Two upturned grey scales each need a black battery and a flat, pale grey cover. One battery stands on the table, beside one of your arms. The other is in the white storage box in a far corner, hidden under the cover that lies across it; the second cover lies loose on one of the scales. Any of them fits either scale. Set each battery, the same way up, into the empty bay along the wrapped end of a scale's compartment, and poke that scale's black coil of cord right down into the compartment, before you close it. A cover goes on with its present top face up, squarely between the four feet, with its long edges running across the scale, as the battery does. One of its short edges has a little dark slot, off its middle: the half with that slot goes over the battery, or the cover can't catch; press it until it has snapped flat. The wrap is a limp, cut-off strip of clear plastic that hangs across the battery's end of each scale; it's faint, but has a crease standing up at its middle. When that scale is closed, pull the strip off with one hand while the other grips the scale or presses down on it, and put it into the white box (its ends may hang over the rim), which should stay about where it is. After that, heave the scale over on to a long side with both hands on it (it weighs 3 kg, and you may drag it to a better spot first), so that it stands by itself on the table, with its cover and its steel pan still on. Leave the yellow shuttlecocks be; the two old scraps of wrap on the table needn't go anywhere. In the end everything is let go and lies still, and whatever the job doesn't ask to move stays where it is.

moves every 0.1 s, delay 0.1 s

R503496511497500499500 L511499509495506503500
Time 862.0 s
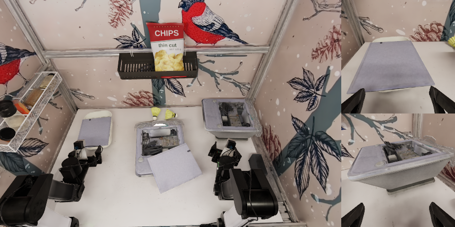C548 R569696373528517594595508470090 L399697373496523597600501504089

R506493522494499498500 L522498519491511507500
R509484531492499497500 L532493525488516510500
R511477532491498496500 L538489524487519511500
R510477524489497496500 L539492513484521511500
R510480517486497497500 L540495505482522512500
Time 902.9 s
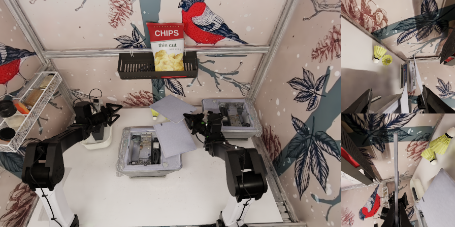C548 R518672404442512580499599484004 L431677417565531569541409502069

R532499508498530498497 L463504507503489529500
R534499506499530498497 L463505505502490529500
R536499502499530498497 L462505501500491530500
R536498499499530498497 L462505498499492530500
R537497495500530498497 L462503496498494530500
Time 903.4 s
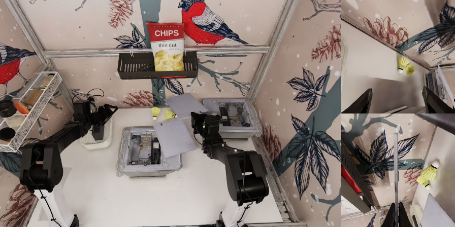C548 R530675408474518595500598482004 L421682418544549575568427508069

R538496493500530497497 L462501494497495530500
R539495489500530497497 L462500491495496530500
R540495487500530497497 L462500488494497530500
R540495482501530497497 L462499485493498530500
R539496480501529497497 L463499484493499528500
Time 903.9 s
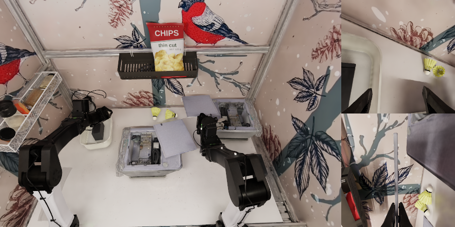C548 R543675406509519598500598481004 L410685416522564574588455513069

R529496482501523498497 L471497487494499522500
R519495487501515500497 L473495487494500520500
R510495490502509501497 L474494487494501519500
R505495492502505502497 L475492487494501518500
R502495493502503502497 L480491489496500514500
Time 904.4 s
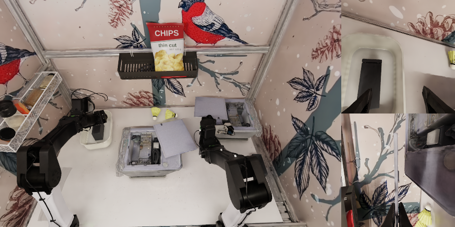C548 R550675403527519594500598480004 L403687412506573568596478515069

R500495493502502503497 L482490490497500512500
R500495495502501502497 L483489491497500511500
R500497497 L484489491497501510500
L484489491496500510500
L484489491496500510500
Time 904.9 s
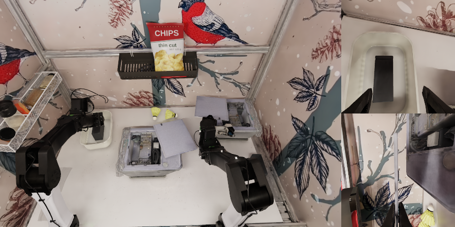C548 R550674402528518594498598482004 L400688410499576565598489514069

L483488491497500510500
L486489492498500508500
L488489494499500505500
L490489495499500503500
L491490496
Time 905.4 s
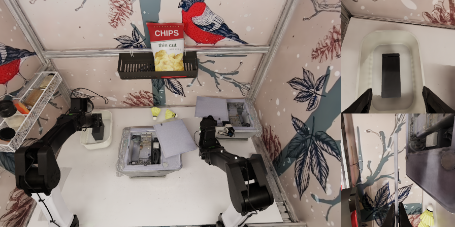C548 R550674402528518594498598482004 L398688408494578562599497513069

L492489497
L493489498
L494489498
L496493498
L499497498
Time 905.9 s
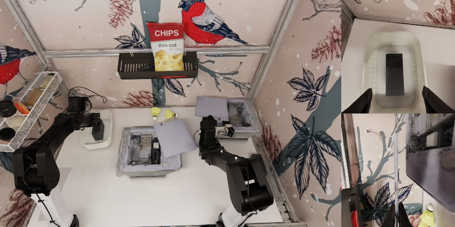C548 R550674402528518594498598482004 L396685408493578562599499513069

hold
hold
hold
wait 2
R500511493501496497497 L498515507501499500500
R500521486503492495497 L496528513
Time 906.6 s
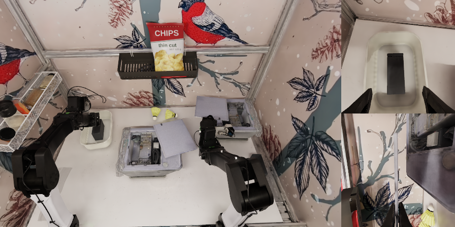C548 R550674401528517594498598482004 L395685407492578562599499513069

R501520486503493495497 L496530513
R501515488506492494497 L496545514499498500500
R502506492509492494497 L496552512
R504510491508492494497 L496552512
R503509496505494495497 L497541508
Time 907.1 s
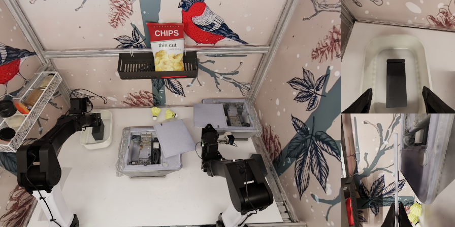C548 R549685394518513597506599485004 L394692412491576564599500514069

R501506499505495496497 L497535507
R501504501506496497497 L497532505
R502508500505497497497 L497535504
R504509500502498497497 L498535501
R504505501502499498497 L499535500497499499500
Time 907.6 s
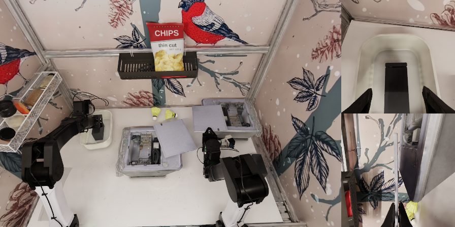C548 R549688392514509599510599490004 L394697415491575565599499514069

R504503502 L499532499497499499500
R504506502 L499532499497499499500
R504511501500500499497 L499534499497499499500
R505512501 L499535499496499499500
R505510501 L499534498496499499500
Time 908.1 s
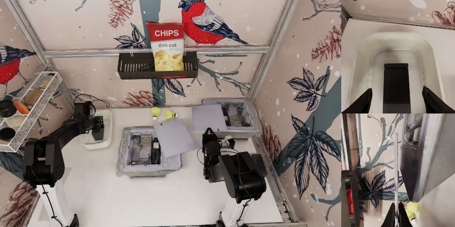C548 R549688392513506599510599493004 L394700416491575566599499514069

R505507501 L499530498496499499500
R504506501 L499526497497499499500
R504506501 L499525496497499499500
R504507501 L499525496496499499500
R504508501 L499525496496499499500
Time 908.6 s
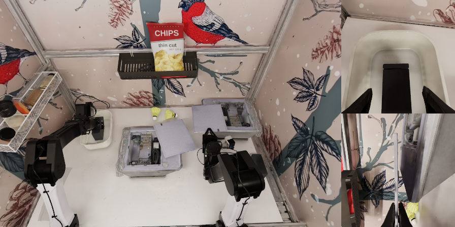C548 R549688393513505599510599494004 L394702416491575566599499514069

R504508501 L499522496496499499500
R502505501 L500515497
L500505499
hold
L500497501
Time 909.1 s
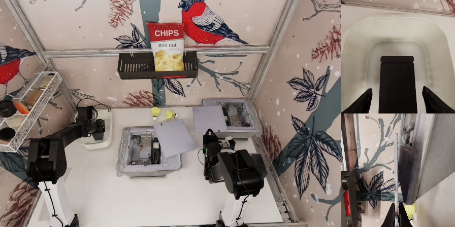C548 R550690393514506599511599492004 L393708415491577563599499515069

L500498501
hold
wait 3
R500500500501500500540 L500499500500500500460
R500500500501500500540 L500498500501500500460
R500501500500500500540 L500499500500500500460
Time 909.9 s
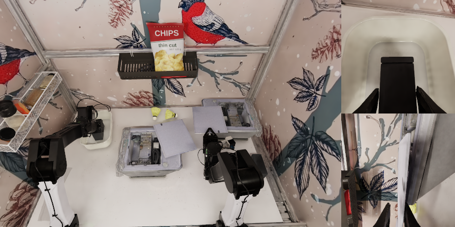C548 R550689393513504599511599494042 L393708415491577563599499515045

R500504500499501499518 L501499500500500500460
R500505500498501499510 L500498500501500500460
R500505500 L500499500500500500460
R500504500
R500504500
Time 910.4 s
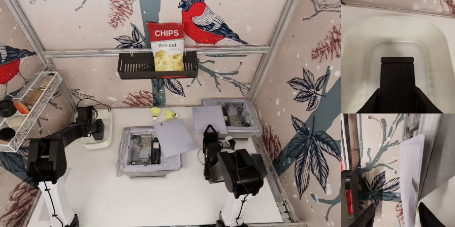C548 R550689393513504599511599495059 L393708415491577563599499515045

R501504500
R501504500
R501503500
R501503500 L500485507505500501490
R501501500 L499471515510500501490
L499471515511500501490
R500500493 L499457520515500501490
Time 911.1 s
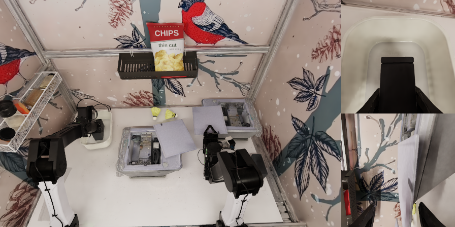C548 R551690393514505599511599493059 L393708415491577563599499515045

R500500487 L498442524519500502490
R500500483 L498434527521500502490
R500495480 L498419526521500502490
R498486487505499501500 L498420526521500502490
R497482492506499501500 L498421526521500502490
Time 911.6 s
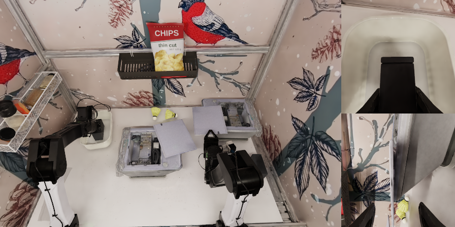C548 R552695388515511598512598487059 L393708415491578562599499515045

R496482497506499502500 L498423526522500502490
R496485497506499501500 L498424526522500502490
R496486497505499501500 L498424527523500502490
R496486497505499501500 L498422528523500502490
R497488498504499501500 L498425527523500502490
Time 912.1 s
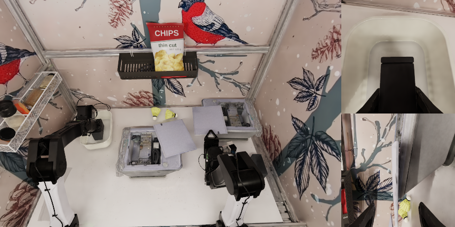C548 R551693387515508599512599490059 L393704416491577563599499515045

R499492492503499501500 L498421522520500502490
R500497489 L499434515515500502490
R499497487499495497500 L500450503505500501490
R498492489499491493500 L501468492495500500490
R498494493498492493500 L501489488490500500490
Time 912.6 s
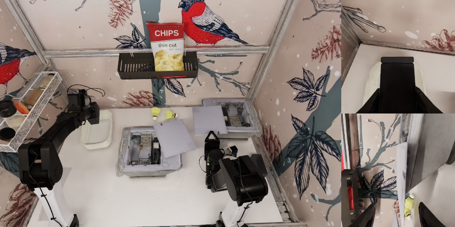C548 R550688383512504599513599495059 L393677421490564576599497515045

R497498495496490491500 L502497484486501499490
R496504496493488489500 L502501482484501499490
R497505496492487489500 L502501482483501499490
R497507497493490492500 L502507489487501499490
R494509497492488491500 L502520494490501499490
